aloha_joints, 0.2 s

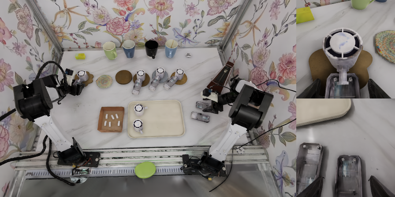R joints -23 117 76 -62 -38 -110, 331 -336 33, 7 64 -77, 99 -13 -1, 73. L joints 28 115 52 18 41 32, 435 422 25, 79 -32 -53, -36 -93 2, 69. Camera -137 -41 878, 50 3 -87, 7 -100 0
[0.497, 2.000, 0.901, 0.316, 0.720, 0.551, 0.73, -0.404, 2.047, 1.319, -1.077, -0.660, -1.920, 0.76]

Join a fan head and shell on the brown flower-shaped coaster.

[0.509, 1.936, 0.902, 0.255, 0.728, 0.566, 0.73, -0.397, 2.070, 1.273, -0.978, -0.669, -1.889, 0.77]
